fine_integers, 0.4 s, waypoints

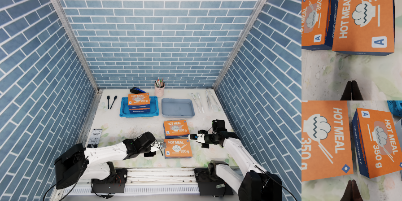R 194 -220 93, 31 59 -75, 94 -9 32, 0. L 152 28 82, 31 -58 -76, -94 -8 -33, 0. Camera -131 69 876, 64 -1 -76, -1 -100 1
19354,-21956,9341,-19310,-19695,-10004,0,15217,2771,8186,19338,-19917,9943,0

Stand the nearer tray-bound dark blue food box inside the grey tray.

15681,-22843,6743,-18980,-19493,-9656,0,14864,-440,6345,20049,-18661,11417,0
